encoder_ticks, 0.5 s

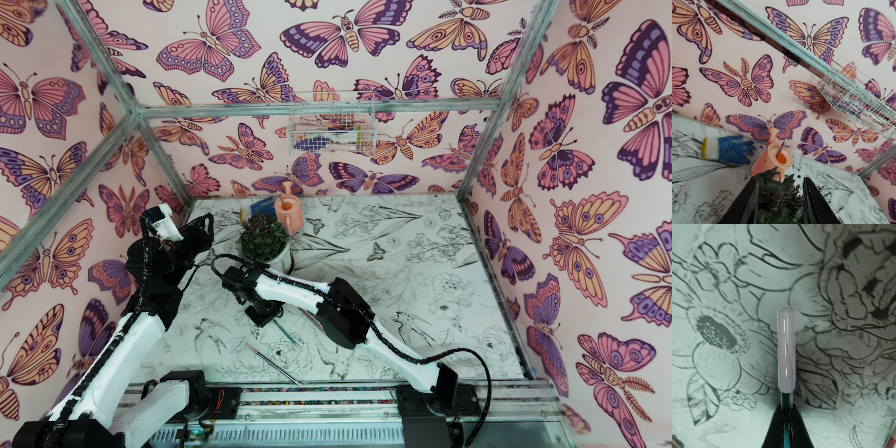R joints 65 150 135 -73 2 18, 225 152 13, 3 3 -100, 72 -69 0, 6. L joints 1 55 38 15 12 -31, 362 280 318, 98 -18 -4, -13 -83 54, 32. Camera -119 -64 864, 64 1 -77, -1 -100 -2
2783,3749,3581,1220,2069,2252,6,2064,2678,2480,2220,2179,1696,32

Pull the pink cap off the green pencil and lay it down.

2787,3565,3358,1317,2067,2255,0,2064,2678,2480,2220,2179,1696,32
